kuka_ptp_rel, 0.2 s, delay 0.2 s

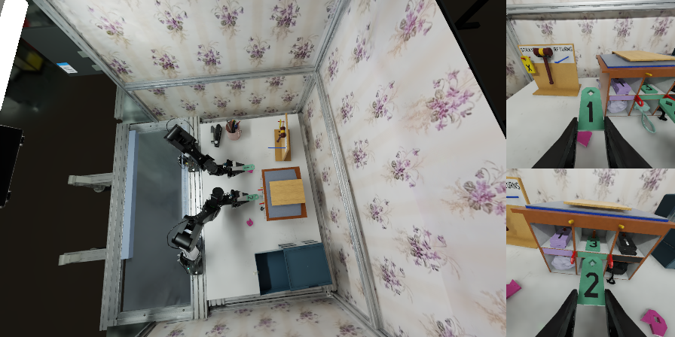R joints 60 113 44 44 57 17, 325 -12 101, 98 1 -22, 3 -100 8, 34. L joints -43 92 13 71 -41 -4, 319 160 139, 99 -2 -10, -2 -100 -1, 33. Camera 352 -168 1279, 3 27 -96, 99 -11 0

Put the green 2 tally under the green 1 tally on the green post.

R: PTP_REL {A1 -0.17, A2 0.39, A3 0.10, A4 0.84, A5 0.09, A6 -0.47}
R: GRIP(21.8)
L: GRIP(22.2)
